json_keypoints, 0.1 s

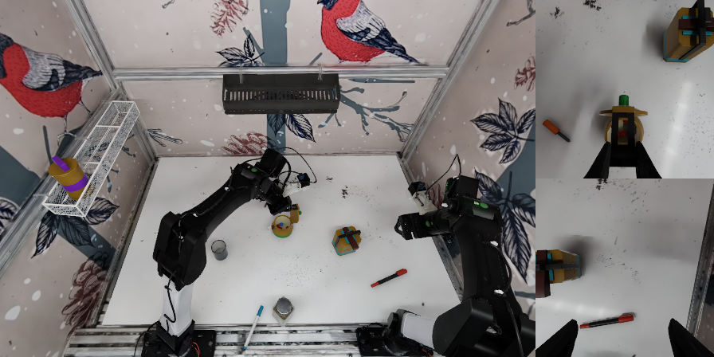R 266 -375 189, 40 8 -91, 17 -99 -1, 80. L 362 -15 164, 16 -49 -85, -95 -30 0, 22. Camera -119 49 883, 64 0 -77, -1 -100 -1
{"right": {"points": [217.5, -384.6, 298.9, 257.2, -326.0, 189.8, 274.0, -424.6, 188.8]}, "left": {"points": [343.1, 44.3, 266.5, 342.3, -21.4, 163.9, 382.1, -8.8, 164.0]}}

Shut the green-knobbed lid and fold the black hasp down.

{"right": {"points": [217.3, -384.6, 298.8, 256.9, -325.8, 189.7, 273.8, -424.8, 188.7]}, "left": {"points": [333.1, 89.9, 256.8, 340.0, 6.8, 168.4, 376.5, 17.4, 169.5]}}
